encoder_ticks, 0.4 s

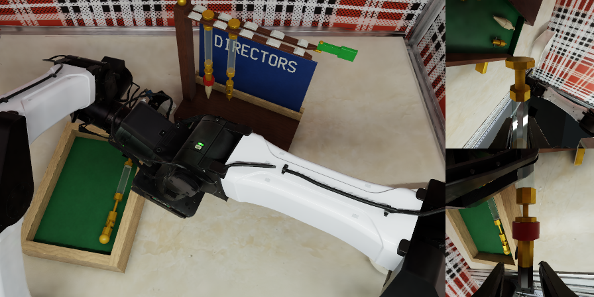R joints 60 109 96 -56 -2 84, 226 85 160, 15 34 -93, -39 -84 -37, 36. L joints -16 123 91 -69 65 -5, 323 58 126, -32 -85 -42, 15 -48 86, 14. Camera -6 0 755, 47 -4 -88, -2 -100 3
2729,3287,3145,1411,2021,3001,36,1871,3450,3078,1266,2783,1991,14

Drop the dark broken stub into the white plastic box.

2731,3282,3142,1409,2021,3004,31,1871,3450,3078,1265,2781,1991,0
